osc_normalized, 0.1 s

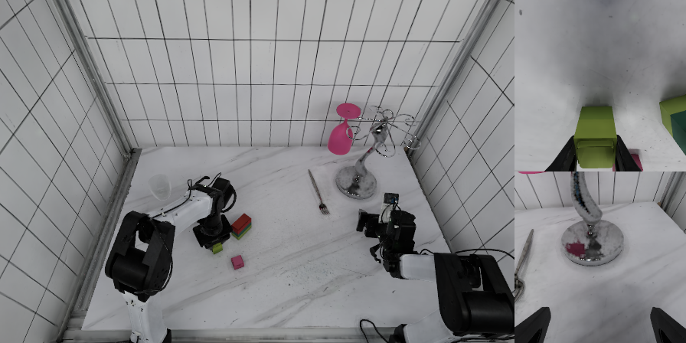R 394 -328 78, 90 -7 -43, -9 -100 -3, 94. L 311 181 39, -1 0 -100, 49 -87 0, 31. Camera -130 60 897, 65 -1 -76, 0 -100 1

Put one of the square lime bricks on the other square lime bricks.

[0.000, 0.000, 0.000, 0.000, 0.000, 0.000, -1.00, 0.033, -0.007, 0.107, -0.025, -0.056, -0.003, 1.00]
